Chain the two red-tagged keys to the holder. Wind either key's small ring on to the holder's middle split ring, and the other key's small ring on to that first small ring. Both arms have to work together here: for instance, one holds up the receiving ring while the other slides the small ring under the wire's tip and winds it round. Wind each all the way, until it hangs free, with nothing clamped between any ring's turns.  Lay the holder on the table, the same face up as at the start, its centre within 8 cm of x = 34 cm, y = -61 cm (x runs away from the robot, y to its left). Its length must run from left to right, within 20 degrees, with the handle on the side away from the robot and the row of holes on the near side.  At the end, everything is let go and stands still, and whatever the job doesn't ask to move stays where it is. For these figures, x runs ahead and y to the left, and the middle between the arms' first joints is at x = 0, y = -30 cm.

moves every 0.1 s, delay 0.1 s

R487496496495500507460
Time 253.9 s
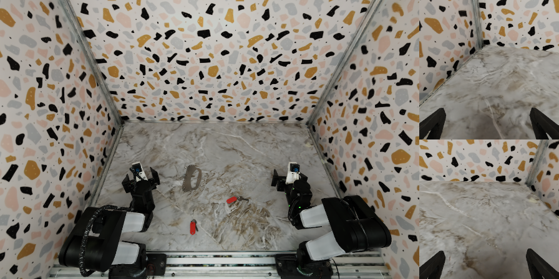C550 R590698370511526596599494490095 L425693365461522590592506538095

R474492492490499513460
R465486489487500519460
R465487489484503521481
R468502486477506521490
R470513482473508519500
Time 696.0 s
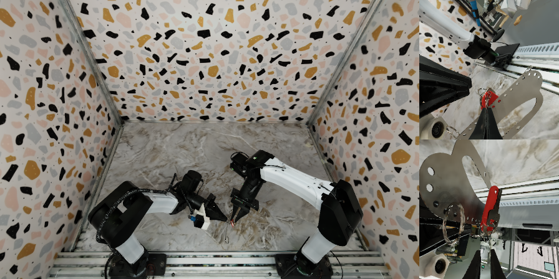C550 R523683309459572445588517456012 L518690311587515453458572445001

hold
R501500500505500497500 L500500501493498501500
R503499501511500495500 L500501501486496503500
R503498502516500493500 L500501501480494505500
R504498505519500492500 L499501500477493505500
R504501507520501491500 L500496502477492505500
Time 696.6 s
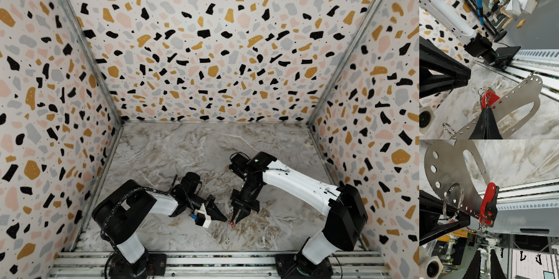C550 R524682308463579451590517460012 L518691311588513454457562435001

R504503509520501490500 L500494503477491504500
R504504510520502490500 L501492505477490504500
R504503511521502491500 L501492505477489503500
R502503512521502492500 L502492505478488504500
R501502513521502492500 L501490505479488504500
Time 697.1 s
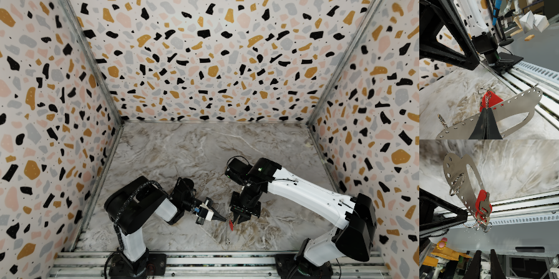C550 R525682308475592471593515465012 L518693312591507460460534415001

R500502513521503492500 L501489506480487504500
R500502514521503493500 L501491506480487504500
R499501515522503494500 L501492505480487504500
R499500516523503494500 L502491506480487504500
R499501515523502494500 L502490506480487504500
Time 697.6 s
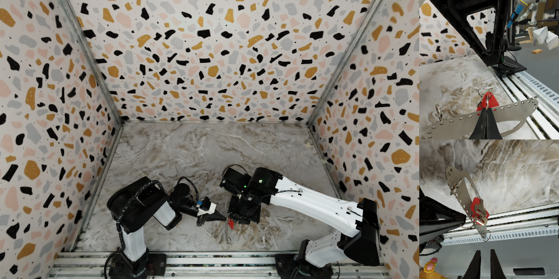C550 R526682308485599494595512470012 L518693313595507471470502405001

R500502515523502494500 L501487506481487503500
R500502516523503495500 L501486506481487503500
R501503516523503495500 L501488507481487503500
R502505516523503494500 L501490507480487504500
R503506515523503494500 L500492507479487504500
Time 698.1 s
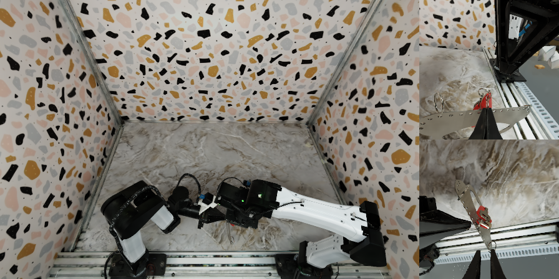C550 R525681309491598516596512475012 L519691314598508479481479404001

R502505516524503494500 L500492507478487505500
R501504516524503494500 L500493507478488505500
R499503517524503495500 L500493507478488506500
R499504518524503495500 L500494507478488507500
R499507518525502494500 L500494508478489507500
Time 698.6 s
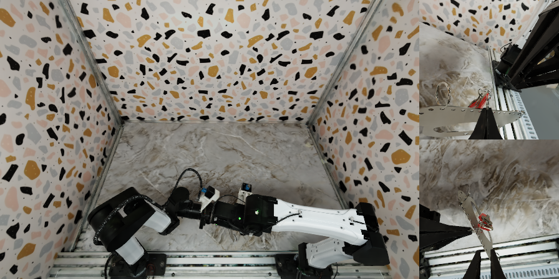C550 R525681311497591541597512480012 L519690315599513488496450413001

R499508517525502493500 L501493509478489506500
R498508517525502494500 L503493511478489506500
R498507517526502494500 L504490511478490505500
R499505516520502496500 L504489510486492502500
R500504514515502497500 L502489508493494500500
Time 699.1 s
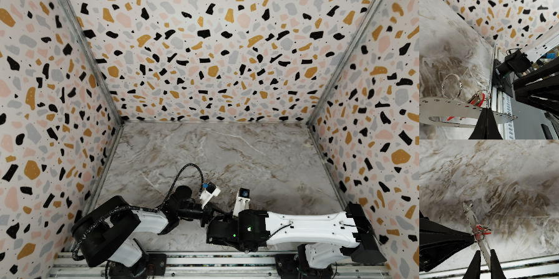C550 R524682313501581559598511484012 L519690316598520492509430429001

R501503513510503498500 L502490506498495499500
R501504510508502498500 L502487506501496497500
R501505508507502497500 L503484506504497496500
R502506508506501497500 L503483506505497495500
R501505506505501497500 L503484506505498495500
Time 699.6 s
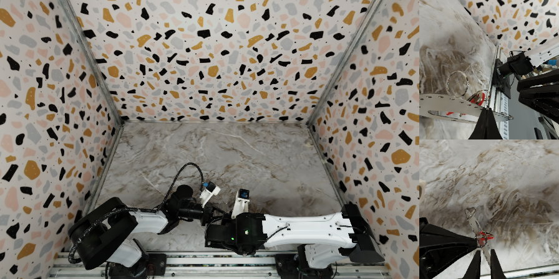C550 R524682315502576565598512483012 L519691316597523495514425435001

R501503504503501498500 L503488504504499496500
R500500503 L502491503503499497500
L502494502503500498500
L501496501
L501497500
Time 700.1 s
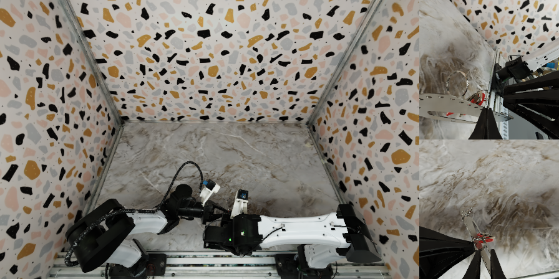C550 R524683316504574568598510483012 L520688318598521497513426434001

hold
hold
hold
R500499498492500502500 L499500498507502498500
R501498497485500503500 L499501497513504496500
R501497496479499505500 L498502496518506494500
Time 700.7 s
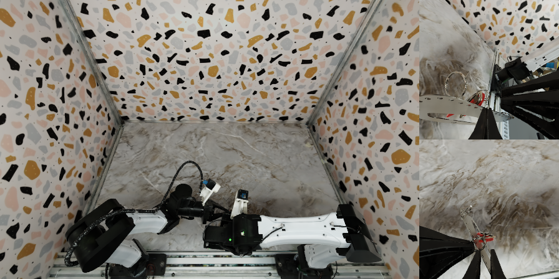C550 R524684316505575566598510482012 L520687318598519497511429431001

R500494494475498506500 L497508494520508494500
R499493491473497508500 L495512491520509495500
R499494489472496508500 L494512490520509495500
R499496487472495508500 L493509491521509494500
R498496486472495508500 L493508491522509494500
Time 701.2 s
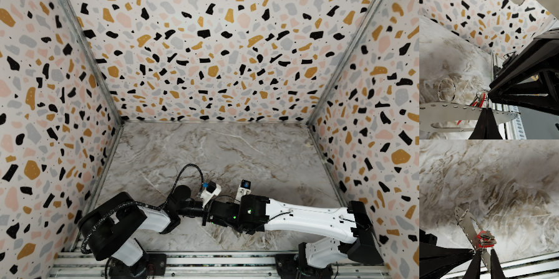C550 R526683318502589545596511475012 L521686317599511492499448415001

R497495486472495508500 L493507490521510495500
R496495487473495508500 L493507489521511495500
R496496487474495508500 L493507488520511496500
R495498486474494508500 L494509489520511496500
R494500486474494508500 L494509490519511497500
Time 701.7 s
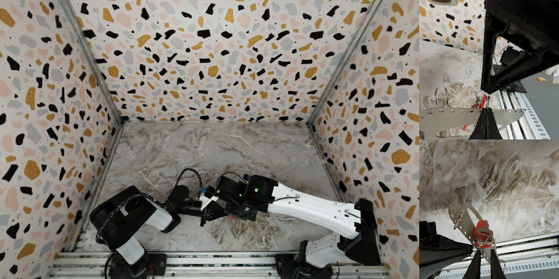C550 R527682317493598516595511471012 L520686315599506484486475404001

R493500487474494509500 L495509492519510497500
R491498487474495510500 L496509494518510497500
R490496487475495511500 L496510495518510498500
R488495487476495511500 L496512495516509500500
R488494487478495511500 L495513494514508502500
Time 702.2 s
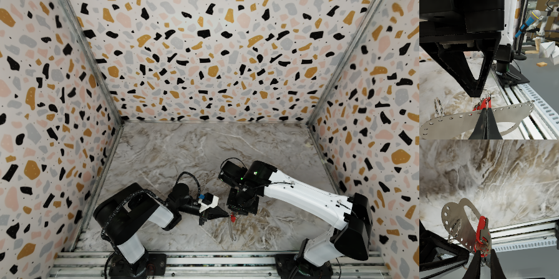C550 R527684317487599490594509468012 L520685314597504474474503403001

R487494488479495512500 L495514494512507505500
R487493489480496512500 L494513494511507506500
R489492490484496510500 L494513495506505506500
R490491491489496509500 L494516495500503506500
R491492491492497507500 L494517495496502506500
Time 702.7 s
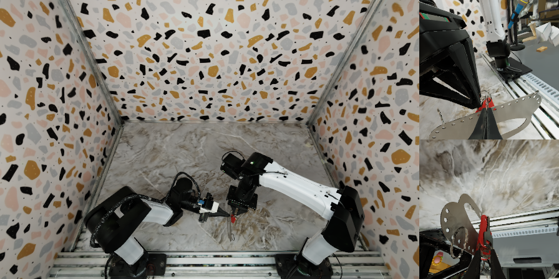C550 R525685316482595474594509468012 L520684313595509470469521407001

R492491492494498507500 L495515496494501505500
R492491493495498506500 L495514497494501505500
R492492494495498506500 L495513497494501505500
R493493494496499506500 L495513497494501505500
R495495496496499504500 L496511497494500504500
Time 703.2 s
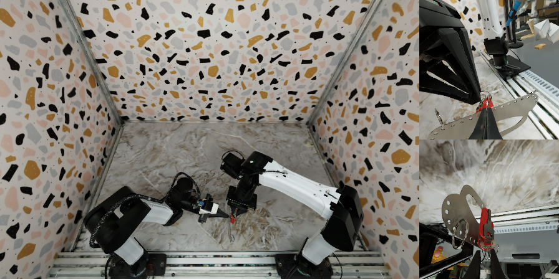C550 R524684314479593470594512469012 L519686313594511469467520408001

R497498497498500502500 L498508497496500503500
L498506497497500502500
L498505498497500502500
L499504498
L500502499
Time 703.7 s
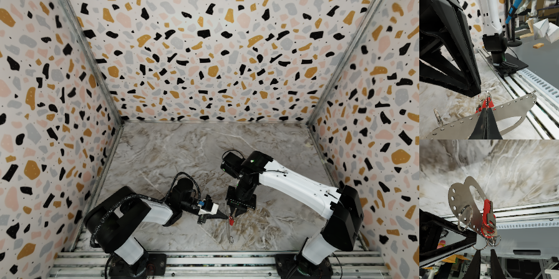C550 R523683314477592468594513469012 L518688312594513469467517407001

hold
hold
hold
hold
R502502500502503506500
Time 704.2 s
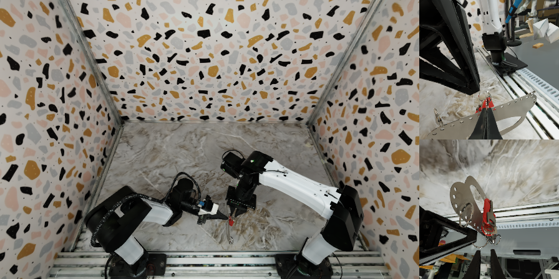C550 R523683314477592468594513469012 L518689312594513469467515407001

R504504500504507512500
R506504499506510517500
R503499501508511521500
R497496503509511524500
R495498505509511524500
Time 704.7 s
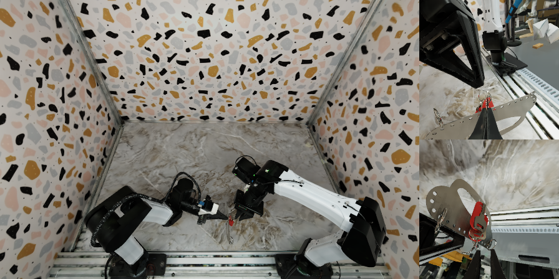C550 R528686312464590475589526462012 L518689312594513469467515407001

R492499505507508518500
R488498506505505513500
R486498507503502509500
R488501504502501506500
R491503501501500504500
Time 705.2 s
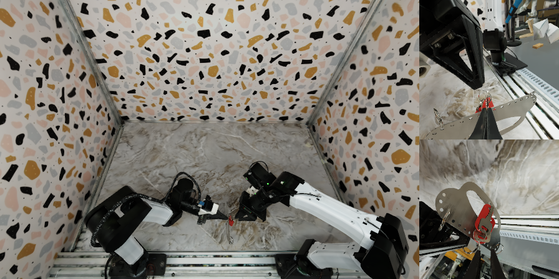C550 R527687313449584485580541457012 L518689312594513469467515407001

R492504500501500504500
R493504500501500503500
R494503500
R495501500
R495501500
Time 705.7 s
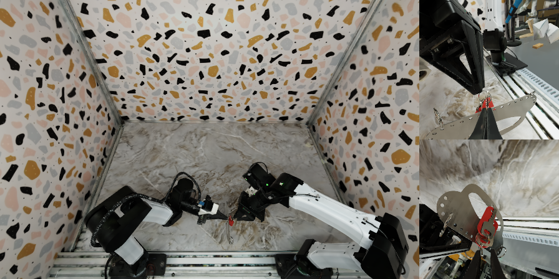C550 R526687313448584486579542456012 L518689312594513469467515407001

R496501500
R496501500
R497501500
R497500500
hold
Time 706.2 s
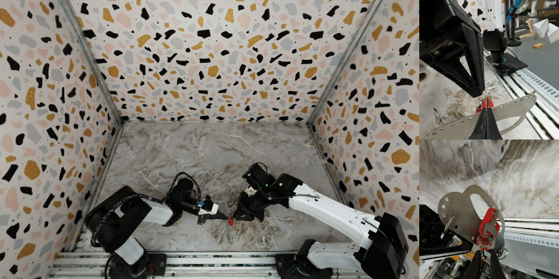C550 R525688313447583486579543456012 L518688312594513469467515407001

hold
hold
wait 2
R500500499
R500500498
R500500498
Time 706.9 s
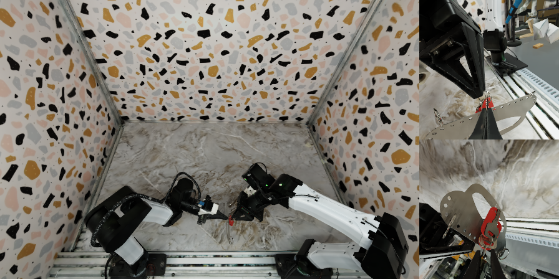C550 R525688313446583486579544457012 L518688312594513469467515407001

hold
R500500500500500500488
R500500500500500500488
hold
hold
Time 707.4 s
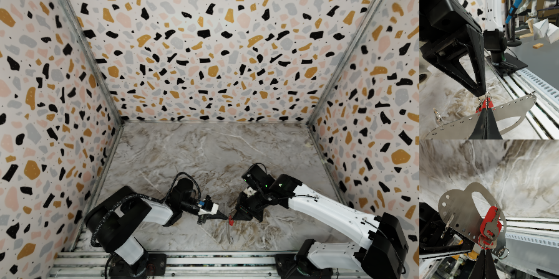C550 R524688313446583486579544457002 L518688312594513469467515407001

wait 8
R500500498493497499499 L500500500500501501500
R499500497485493499499 L500501500499503503500
R498499495479490498499 L500501500498504504500
R498495493476489499499 L501498501499505504500
R498491491476489501499 L501495501500506503500
R497490489475489502499 L501494501501506503500
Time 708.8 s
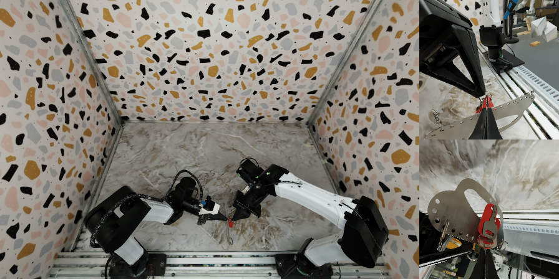C550 R524690312451580465584531455002 L518691312592517466464510407001

R497490488474490502499 L501495500501506503500
R497489487473490502499 L501496500501506503500
R497488489480493504499 L501494501502505501500
R497486490486496505499 L501492502503503499500
R497485491491498505499 L501491502504503497500
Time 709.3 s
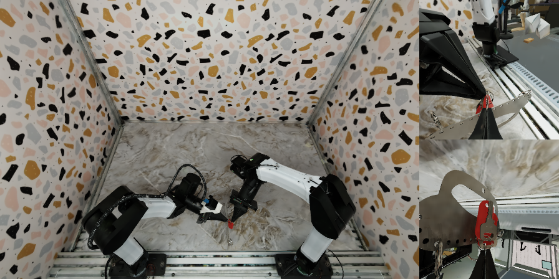C550 R523691311458570442589518457002 L518692311589522460458505409001

R498486492492500504499 L501491503504502497500
R498487493492500503499 L502492504503501497500
R498488494493501503499 L502493504503500498500
R497489494493501502499 L501494505502499498500
R497491495495501502499 L501496505
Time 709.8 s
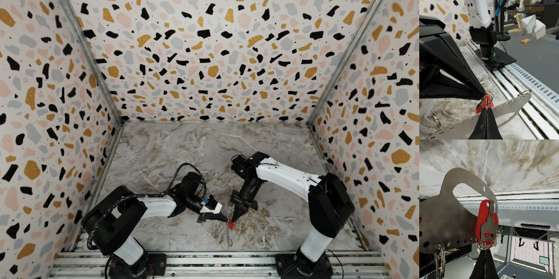C550 R523689310457567439589518458002 L518690311588520458456508411001

R498494495496500502499 L501499505
R498496496497500501499 L502501505
R499497497 L502501506502497501500
R499498497 L502502506502497501500
R499498497 L502502505502497501500
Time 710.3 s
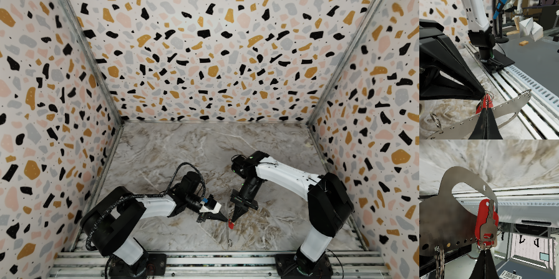C550 R523688310456565438588518457002 L518689310588519457455508411001

R499498498 L502502505502497501500
R499498498 L501501504502497501500
R499498498 L500501503502497501500
R499498498499500501514 L500501502502497501500
R499499498499500501511 L499502500501497501500
R501499499500500500508 L498503498
R501501503 L497503496
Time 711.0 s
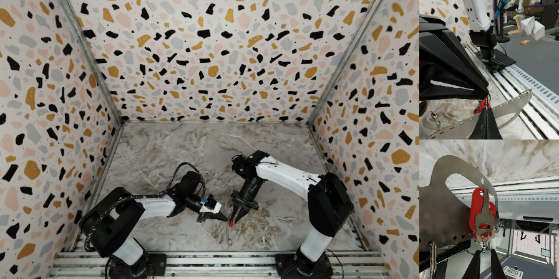C550 R522686309454561435587518455013 L518689311589520458456509411001

R503501505507500497500 L497502495
R506500507511500495500 L498502495
R507502507512500494500 L498503494
R508500507518501491500 L497504494
R509500509523502488500 L496504491496502502500
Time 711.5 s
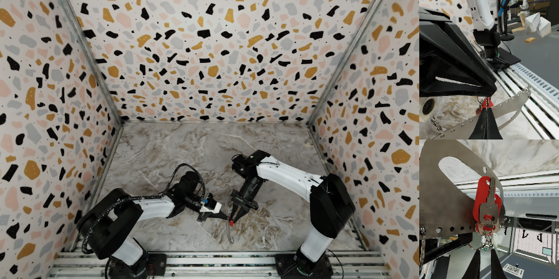C550 R521683308453561436587519454013 L519688313590521462459515410001

R510503512523502488500 L495505489495503502500
R510508516519502490500 L495505489495503502500
R509512519516502491500 L495506489494503502500
R508514519514502492500 L496506490495503502500
R508513518514501493500 L497503492496503501500
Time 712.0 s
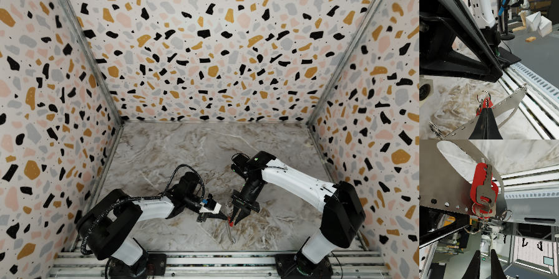C550 R522681306455568442587519455013 L518689312590521462459513410001

R508513518513501493500 L499500495497502500500
R508511516512501494500 L499500497
R508509512510500495500 L500500498
R507507508508500495500
R506506505505499496500
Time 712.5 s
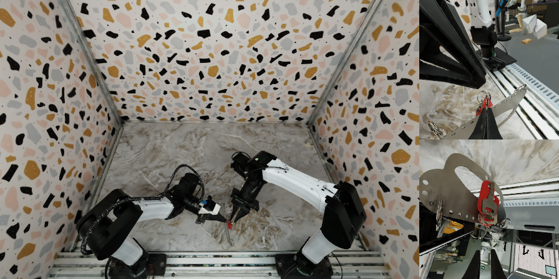C550 R523683309457574448588520456013 L517690310589521460457509410001

R505505503503500496500
R503504501
R502502500
hold
hold
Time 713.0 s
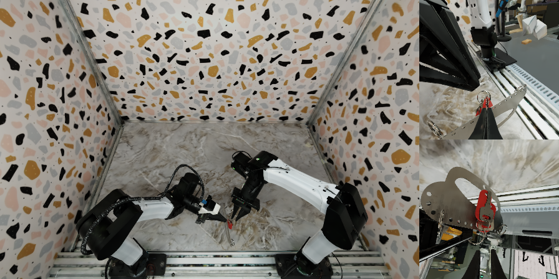C550 R524684311460577451588519457013 L517689310589520460457509410001

hold
hold
hold
R501499500504500498500 L500501501496498501500
R502499501510499495500 L500501503492496501500
R503498503515500494500 L500500504489495501500
